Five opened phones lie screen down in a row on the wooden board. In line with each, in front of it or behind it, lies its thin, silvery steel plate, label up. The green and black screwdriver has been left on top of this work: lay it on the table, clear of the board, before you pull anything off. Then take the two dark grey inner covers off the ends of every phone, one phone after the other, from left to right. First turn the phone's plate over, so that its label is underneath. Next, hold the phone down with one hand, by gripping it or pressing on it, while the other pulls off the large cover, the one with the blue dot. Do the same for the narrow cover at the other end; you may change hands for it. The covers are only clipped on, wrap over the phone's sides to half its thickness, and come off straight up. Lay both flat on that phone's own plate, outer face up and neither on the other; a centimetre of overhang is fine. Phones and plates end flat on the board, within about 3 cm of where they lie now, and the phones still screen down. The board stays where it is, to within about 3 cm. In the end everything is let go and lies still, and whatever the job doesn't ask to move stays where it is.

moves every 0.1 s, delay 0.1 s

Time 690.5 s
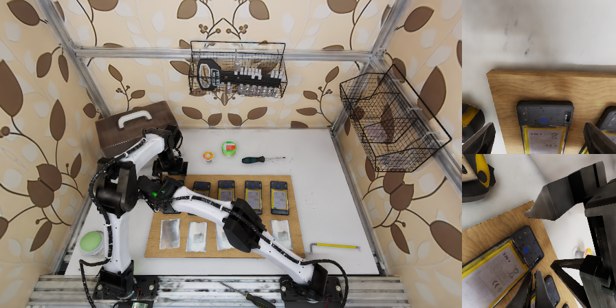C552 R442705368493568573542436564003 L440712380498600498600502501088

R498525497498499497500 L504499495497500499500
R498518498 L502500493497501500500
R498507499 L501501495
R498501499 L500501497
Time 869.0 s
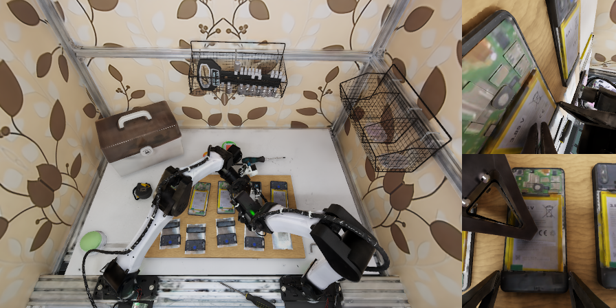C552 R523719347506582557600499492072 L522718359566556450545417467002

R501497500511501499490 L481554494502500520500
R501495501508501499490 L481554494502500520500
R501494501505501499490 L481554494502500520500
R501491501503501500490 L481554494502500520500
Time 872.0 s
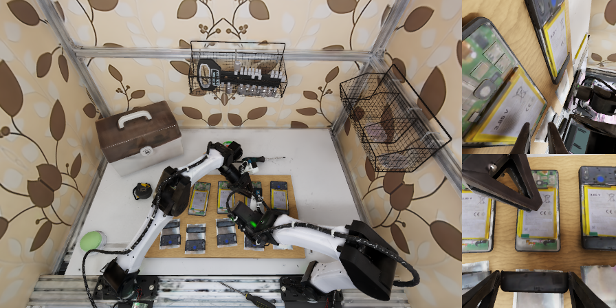C552 R522710335504581558600500492072 L522714359566556449545417467023

R505525490496501499490 L510468499495494496540
R503519493497500499490 L511467498496494496540
R503512494 L508471498499495497530
R503510495 L506479498500497499511
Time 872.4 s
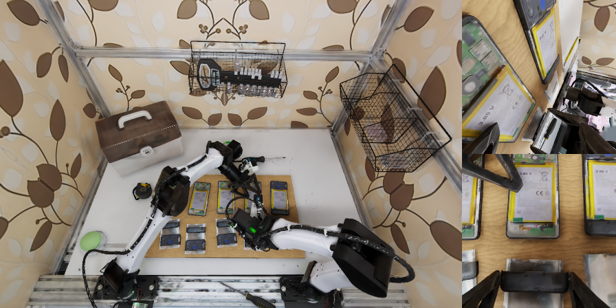C552 R523716332506583556600499491072 L523709358569551449545414475085

R504509495 L504485498
R504510495497500499490 L504486498
R504510495497500499490 L504486499
R504510495497500499490 L504486499
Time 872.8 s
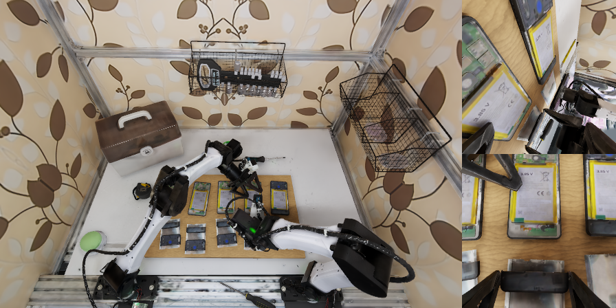C552 R523716332505583556600500491072 L523708359570551450546414477090

R504509495 L503487499502500498500
R502506496 L503487499503500498500
R500503498 L502490499502500498500
L501496498
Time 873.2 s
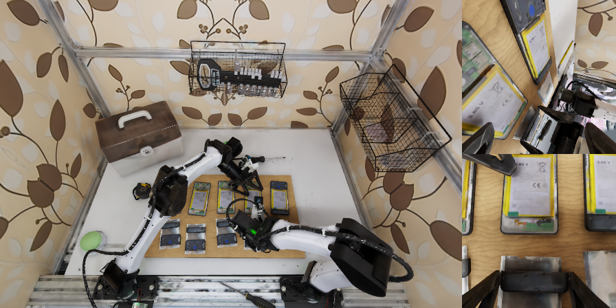C552 R524718331506584554600498491072 L524705359571551451545414476090

L500503498
L499508498
L499507499
L499505499
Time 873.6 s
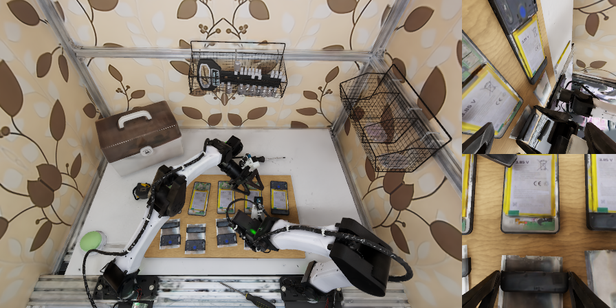C552 R524718331506584554600499491072 L524704359571551452545414475090

L500504500
L500504500
L500504500
L500504500
L500504500
L500504500
L500503500
L500503500
L500503500
L500503500
L500503500
L500503500
hold
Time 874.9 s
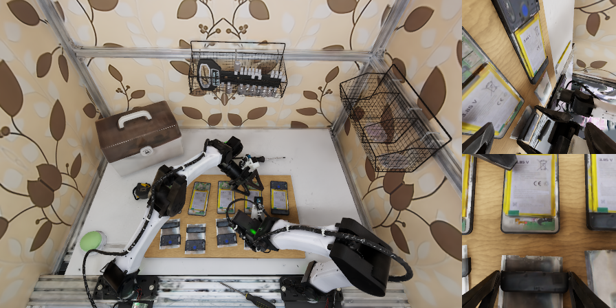C552 R524718331506584554600499491072 L524704359571551451545414476090

hold
hold
hold
R501499500500500500514 L503494502500499498500
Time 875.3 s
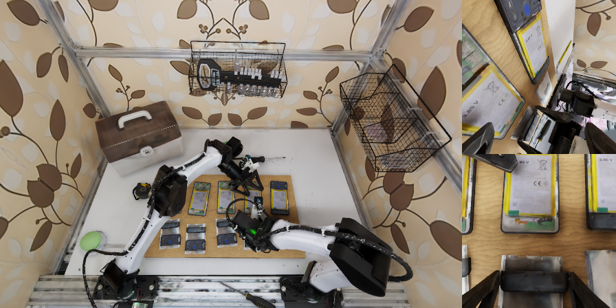C552 R524718331506584554600499491072 L524705358571551451545414476090

R501499500500500500512 L507489504499497496500
R500499500500500500510 L512484507496493495500
L516480509493490494500
R500491501 L517474508490488493500
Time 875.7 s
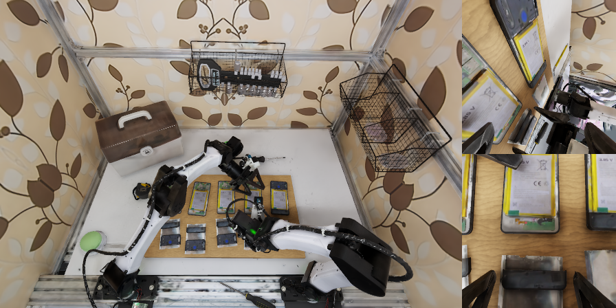C552 R524718331506584554600499491083 L526705360574548452544412481090

R499484501501500501500 L519463509490487491500
R499475501 L519451508491487488500
R498467501501499502500 L519443508491488487500
R510473492498498499500 L517442506491489486500
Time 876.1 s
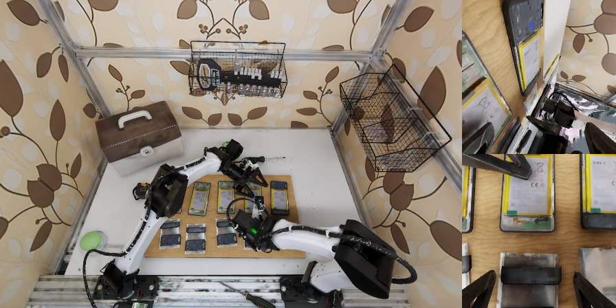C552 R524715331506584554600498491083 L530705360581539455544410500090

R522482481494495495500 L515444504491491486500
R535489471492494494504 L511448501491492487500
R542492466492492494500 L508448499492494487500
R546498464493493495505 L505449497493494487500
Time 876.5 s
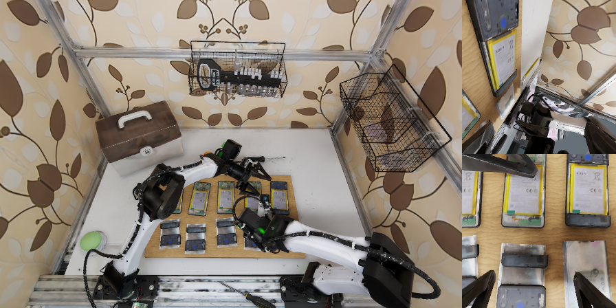C552 R530708326505585552600498494085 L533697360587526459536408518090

R546502465493493496500 L502448496494495488500
R541510468494495497500 L500452496496496489500
R537516470495496499500 L499456496497496490500
R525514480497497500500 L499465497499497492500
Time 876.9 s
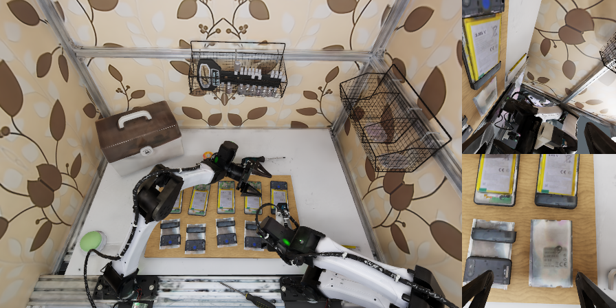C552 R543707317502586550600499498088 L533692358591516461529409531090

R515510489499499500500 L499472498501497495500
R505504496 L500474499503498495500
R501503498 L500475499504498495500
L500475500505498495500
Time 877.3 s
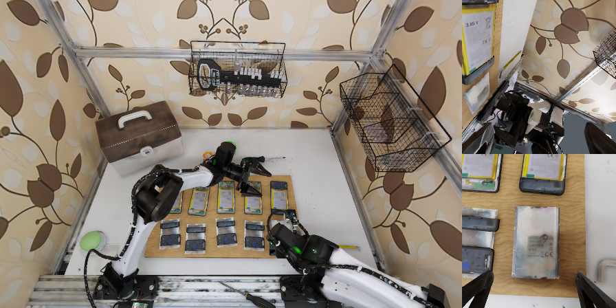C552 R548710314501587550600500498088 L533691358591513461528411535090

L500476500505498496500
L500476500505498496500
L500476500505498496500
L500478500505498496500
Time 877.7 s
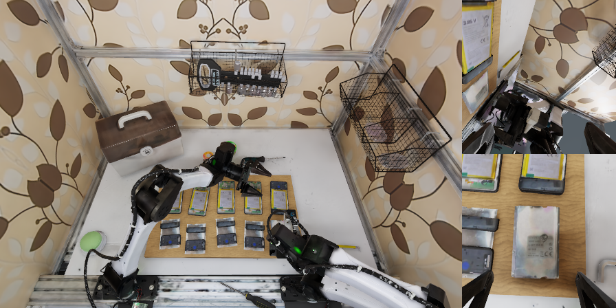C552 R548710314501587550600500498088 L533689357591512461527410535090

L500485501504498497500
L501495502502498499500
L501503502
L501507502
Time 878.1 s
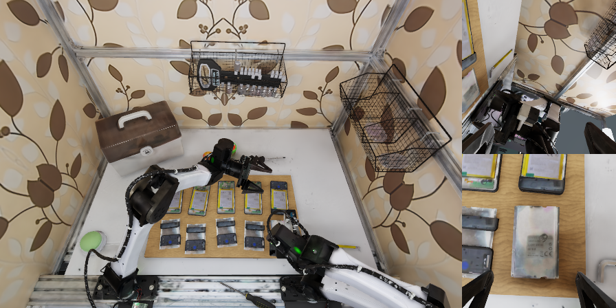C552 R548710314501587550600499498088 L533683357592510463523408531090

L500506501
L500505501
L500505500
L500504500
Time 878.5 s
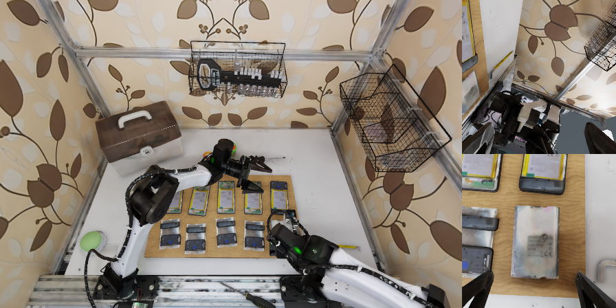C552 R548710314501587550600499499088 L533683358593511464523408531090

L500504500
L500504500
L500504500
L500504500
L500504500
L500503500
L500503500
L500503500
L500503500
